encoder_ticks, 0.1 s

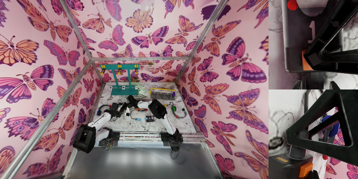R joints 51 135 89 7 -44 -119, 271 213 48, -18 88 -44, -9 43 90, 0. L joints -16 67 26 -26 2 4, 227 232 24, 38 -15 -91, -33 -94 2, 35. Camera -107 35 872, 63 3 -78, 2 -100 -2
2627,3585,3060,2128,1549,689,0,1870,2808,2348,1749,2070,2088,35

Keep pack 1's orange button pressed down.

2626,3591,3055,2132,1540,688,0,1863,2814,2338,1761,2064,2084,36
